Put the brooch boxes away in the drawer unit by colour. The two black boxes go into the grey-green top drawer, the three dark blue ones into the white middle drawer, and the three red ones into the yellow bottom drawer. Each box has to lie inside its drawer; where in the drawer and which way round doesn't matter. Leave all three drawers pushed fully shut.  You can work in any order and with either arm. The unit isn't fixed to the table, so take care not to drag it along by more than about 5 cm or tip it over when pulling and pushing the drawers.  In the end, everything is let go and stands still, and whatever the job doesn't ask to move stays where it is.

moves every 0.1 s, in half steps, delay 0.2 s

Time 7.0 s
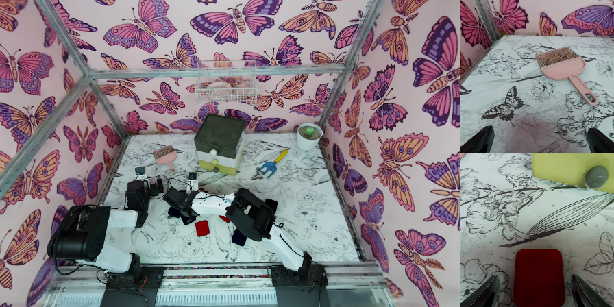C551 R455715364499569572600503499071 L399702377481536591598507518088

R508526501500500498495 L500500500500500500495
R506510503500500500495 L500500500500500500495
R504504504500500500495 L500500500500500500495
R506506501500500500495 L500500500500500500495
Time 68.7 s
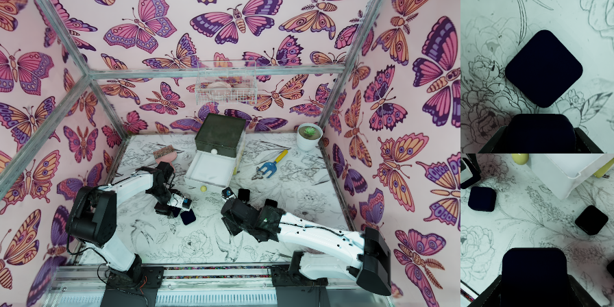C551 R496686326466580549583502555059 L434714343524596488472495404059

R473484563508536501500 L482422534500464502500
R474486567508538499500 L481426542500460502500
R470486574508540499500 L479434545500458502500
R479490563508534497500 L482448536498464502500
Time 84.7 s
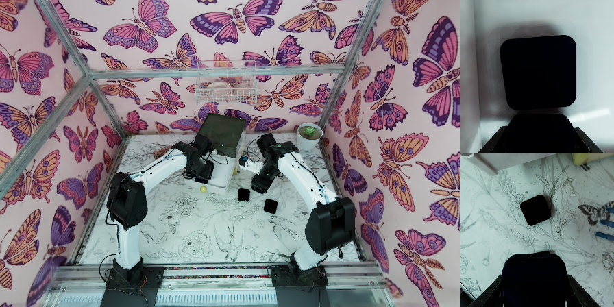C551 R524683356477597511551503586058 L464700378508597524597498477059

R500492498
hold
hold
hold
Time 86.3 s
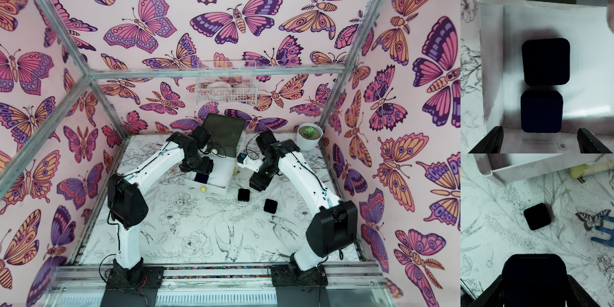C551 R521678356474596513549501587058 L462687377505597524598501478070

R437504527496490496500 L479398444523522491500
R435502530496490496500 L474402433529526489500
R433502530496490496500 L471420425529528489500
R431508530496490496500 L474434429529528487500
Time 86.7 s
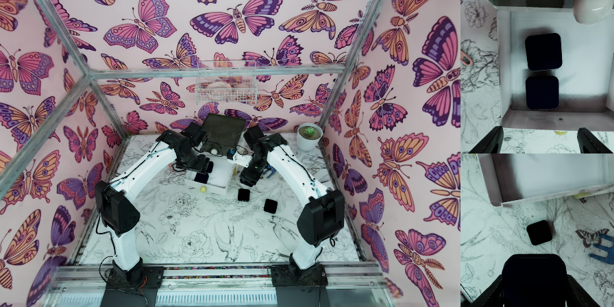C551 R511676361474596512544501590058 L459677371508596528596500472070

R433514528493490495500 L478444434531530486500
R433516526493488495500 L480456432529530487500
R429524530495488494500 L482460434526530485500
R425532531495488494500 L485462437526528483500
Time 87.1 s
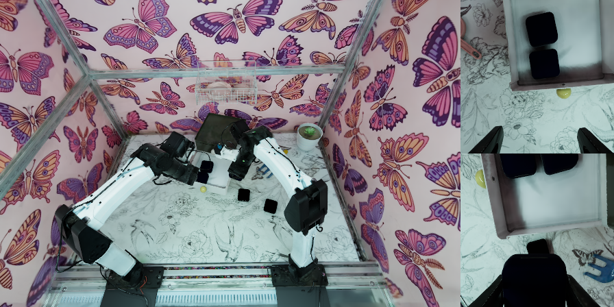C551 R500674366472595511539501592058 L452670358514592537592501461070

R434534526495490494500 L490466451522526483500
R436548525496490496500 L491472455520522486500
R441560527498490496500 L489476457518520486500
R452556524498492496500 L494480464515518488500
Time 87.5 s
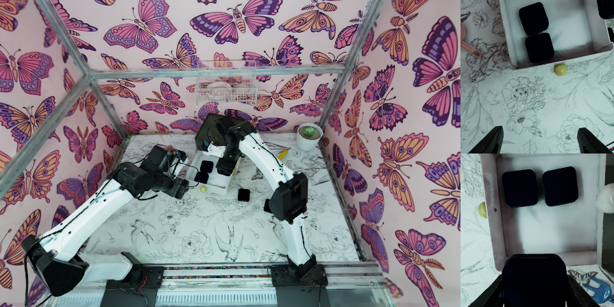C551 R488676372471595510533500595058 L448668347522587543588501452070

R458570523500494498500 L500478480513514488500
R466576520 L507478495511510491500
R474568517 L508482501507506493500
R481568512 L506482501507506493500
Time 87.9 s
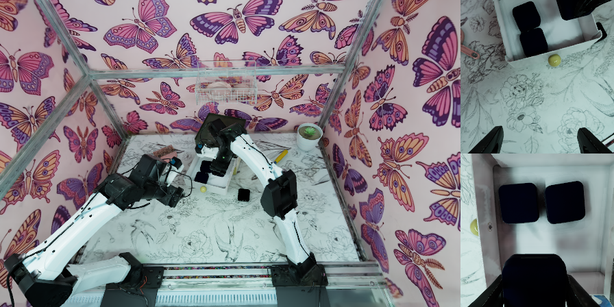C551 R482682374471595508530501595058 L446667341528585545584501446070

R483564510 L506482501507504493500
R489568507 L506482501507504493500
R489552505 L506482499505504493500
R489538505 L504486500505502493500
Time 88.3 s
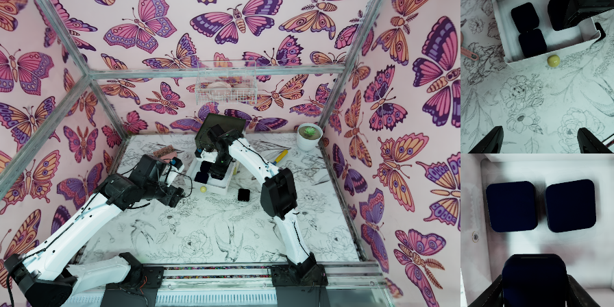C551 R480691375472596508530501596058 L446667342528584546584501445070

R492530503502498500500 L502490500
R494526501 L500494502
R496522498
R498526496500498498500
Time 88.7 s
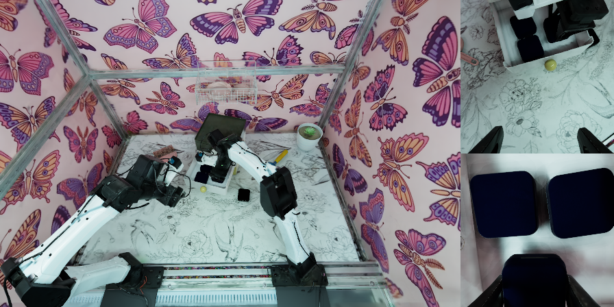C551 R480696375472596507530501596058 L447665341532582548583500444070

R499524494
R496514496
R496510496
R496506498
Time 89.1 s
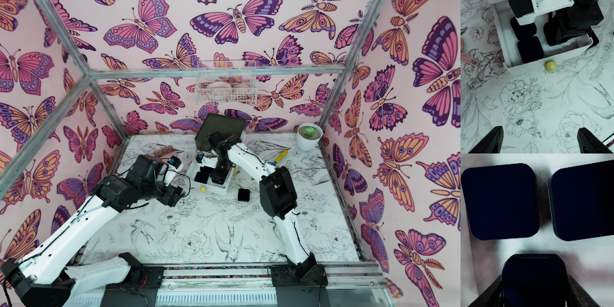C551 R480699375473596506530502596058 L447665342532582548583500444070

R496504498
R496504498
R498504496
R498504496
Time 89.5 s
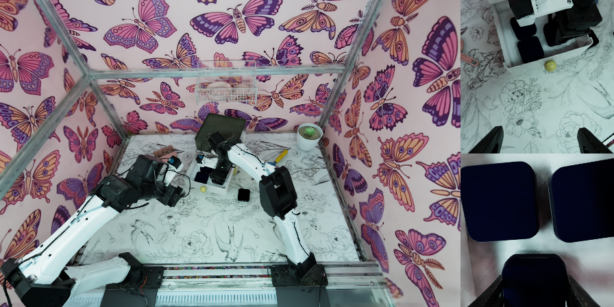C551 R480700375473596507530502596058 L447665342532582548583500444070

R498504496
R498504496
R498504496
R498504496
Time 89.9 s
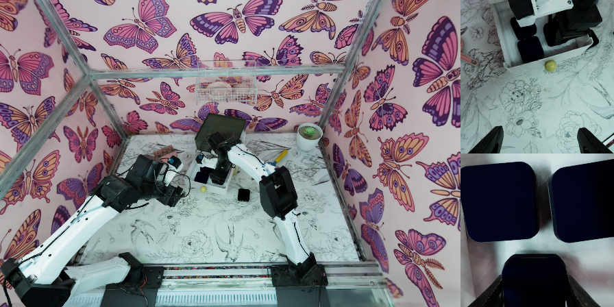C551 R480700375473596507529501596058 L447665342532582548583500444070

R498504496
R498504498
R500504496498498498520 L500502500498500502494
R500504496496498498520 L500502500498500502494
R503500494496498498513 L500502498498500502488
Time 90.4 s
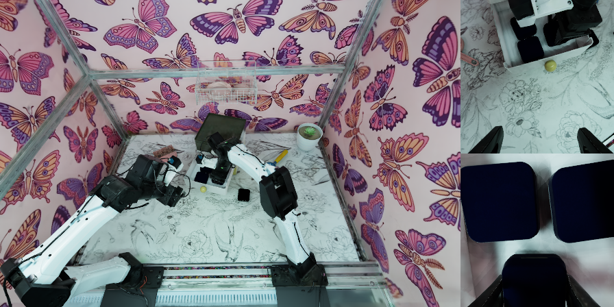C551 R480700375473596508529501596061 L447665342532582548583500444069

R511498493494500497500 L500500498500500500488
R515480490491500495500 L516504514509490493490
R517460488489500495500 L530512531519480488500
R510432497496500500500 L545532537522470485500
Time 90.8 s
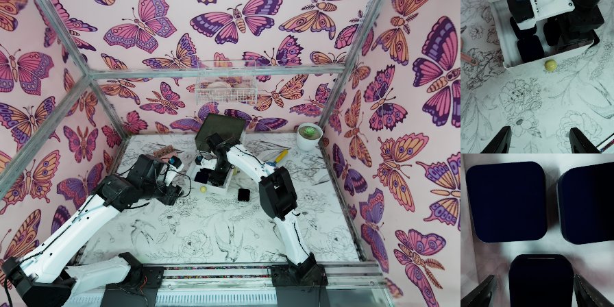C551 R480700373474596506528502596077 L447666342531582547583500445054

R506420503498500502500 L551538542526466481500
R508446501 L539520540522470483500
R508456503499496508500 L537522544522470483500
R513470505500494514500 L543528543520472484500
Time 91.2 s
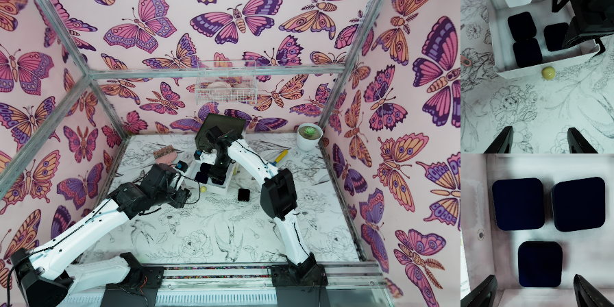C551 R480688374473596508528500596077 L453674344529579554588500452051

R511472507502494516500 L541538538518474486500
R517458508509492527500 L542548535515478488500
R521442510518490536500 L541546542515478490500
R521442508518490536500 L537538540515482490500
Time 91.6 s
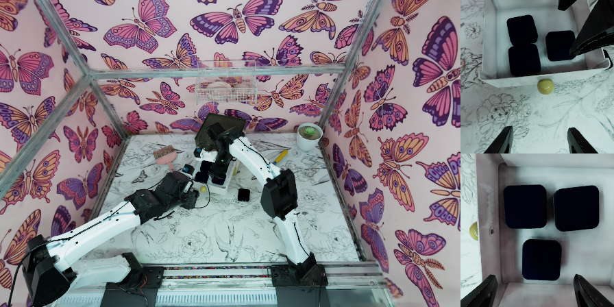C551 R480685373468594506524502597077 L459684348526574561593499463051

R529454507521488540500 L535544544513486492500
R536476502519486542500 L534546546513488494500
R553506490514486537500 L526536549513490494500
R554512496514488535500 L518524548514492496500
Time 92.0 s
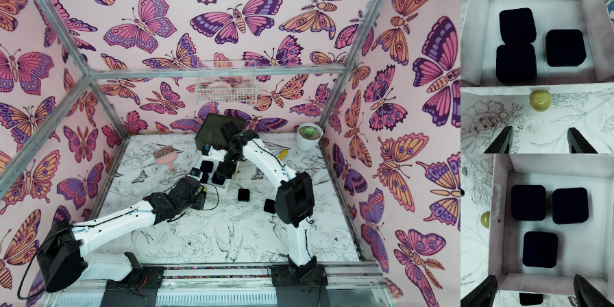C551 R486682371456589509521501598077 L464692352523573564595499468051

R535502504516490530500 L511504541513494494500
R529510503515490526500 L511492543519496494500
R532518502513492525500 L507490547522496496500
R532520498510494519500 L507492543520496496500
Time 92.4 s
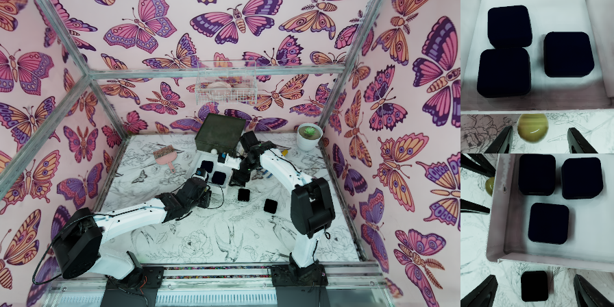C551 R497688367446583508518502598077 L467698357523571567595498469051

R534528502510496517500 L510492551526498495500
R533532504512496517500 L513486561531498492500
R529530503512496515500 L513484561531498492500
R529538507510496513500 L517476575539496489500
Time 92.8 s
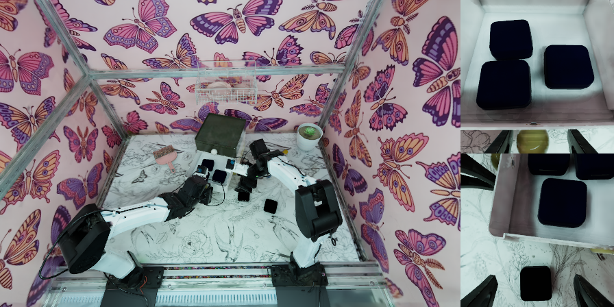C551 R503696364441580507516503599077 L469698363525565572595498470051

R525542509512496513500 L522468586547496487500
R517528512509498511500 L518470570539496489500
R513534511507498509500 L519464574543498487500
R508538515507498509500 L521456580549498484500
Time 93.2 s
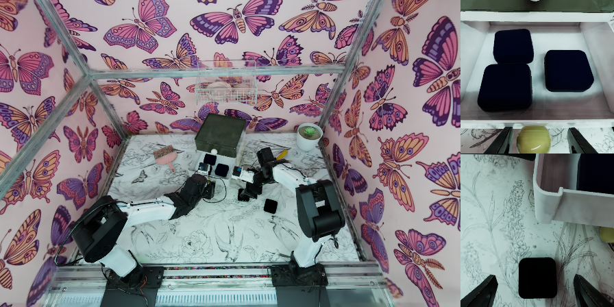C551 R508705363438578508515502599077 L471699372526553580595499470051

R507546507501500506500 L522464590549498484500
R508550501494502505500 L523470592545498487500
R504532502496502504500 L526468590535498490500
R503516506 L530462587529500491500
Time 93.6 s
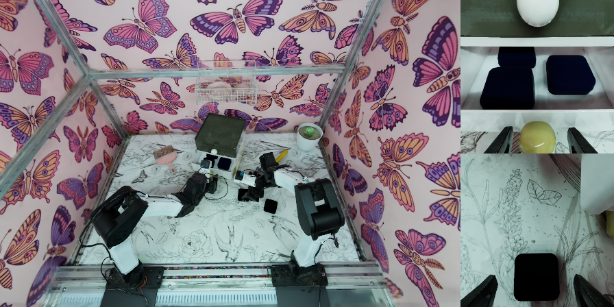C551 R510711362437577509514500599077 L473701383527540588595500470051

R503508508 L527464575519502494500
R503506508 L523470564513502494500
R505506506 L520472554509502495500
R504506504494500505500 L518476548509500495500
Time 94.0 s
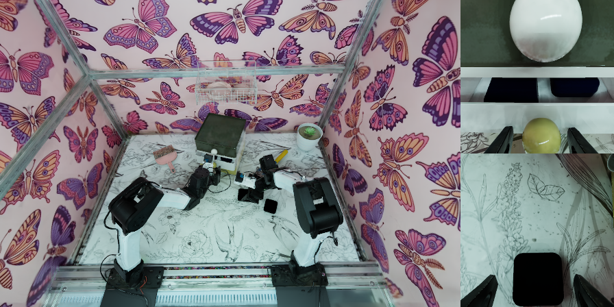C551 R510713362437577510514499599077 L476700396527530591596501471051

R504506502494500503500 L512486533506500497500
L508492519
R498496502 L506494513
R498494504 L504492514
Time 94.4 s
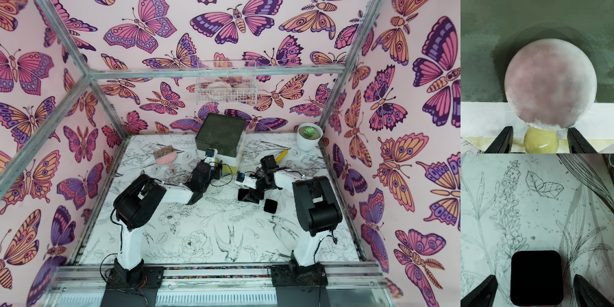C551 R511714363436577509515501599077 L478698400527527592596500472051

R498494504 L506492513
R498496504 L504492514
L501498494500502500500
L497502474498502502500
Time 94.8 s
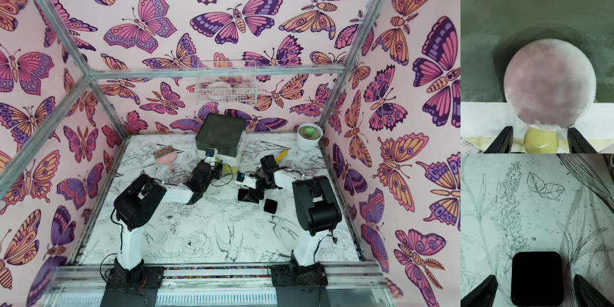C551 R510714363436576508515502599077 L478698400527528592596500472051

L488508451487502508500
L482510432475502513500
L479484426465502514500
L482462430459502515500
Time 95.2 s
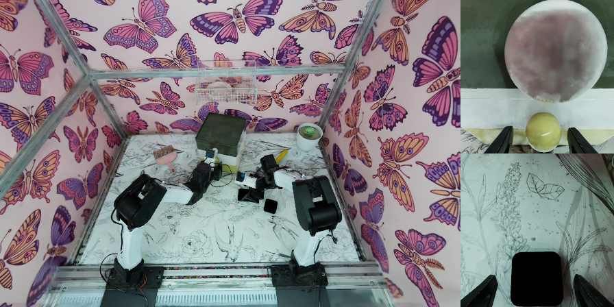C551 R510714363436576508515502599077 L476702397526534590596503472051

L483450440457500513500
L486446451455500513500
L494444468463500510500
L496448478469500508500
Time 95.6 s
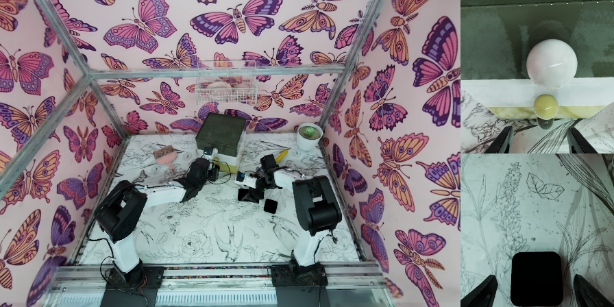C551 R510714363436576508515502599077 L474693392524547585596503471051

L496470478476500505500
L499480488482500502500
L500488498488500501500
L505480511494498499500
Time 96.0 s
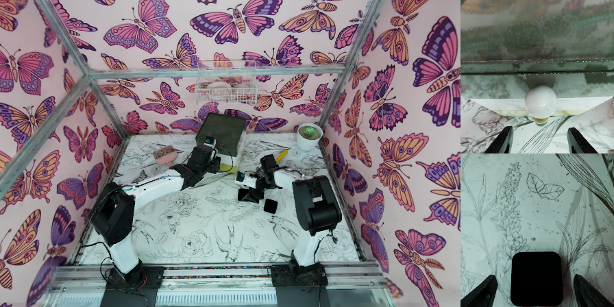C551 R510714363436576508515502599077 L476684392523557579595502470051

L506488513
L505504511496498498500
L503512508
L503510510
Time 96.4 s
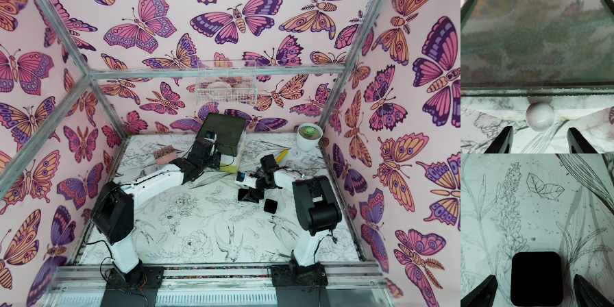C551 R510714363436576508515502599077 L477679395524557578595501470051

L505502511498500498500
L505498511500500498500
L505498511
L505502507
